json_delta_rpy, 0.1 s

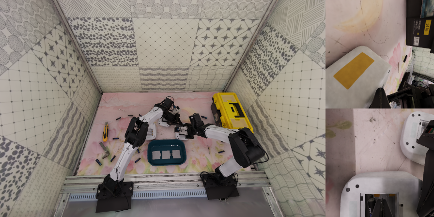R 313 -131 47, 37 45 -81, 93 -11 36, 3. L 368 -134 65, -27 -77 -58, -27 -52 81, 0. Camera -110 63 902, 60 -7 -80, -9 -100 2

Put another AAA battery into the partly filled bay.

{"right": {"position": {"x": 2.1, "y": 0.6, "z": 6.2}, "rotation": {"roll": 0.3, "pitch": -0.9, "yaw": 0.0}, "grip": 0.04}}
